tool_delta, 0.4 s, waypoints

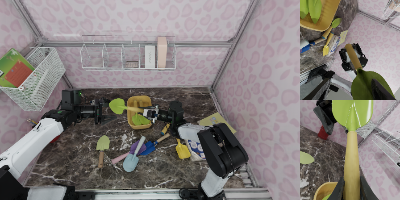R -51 581 407, -96 2 26, 20 -58 79, 25. L -170 533 374, 90 33 28, 17 -86 48, 67. Camera 803, 0 77 64, 100 0 0

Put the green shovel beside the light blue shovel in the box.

R523540496499520454475 L485539523492472486502
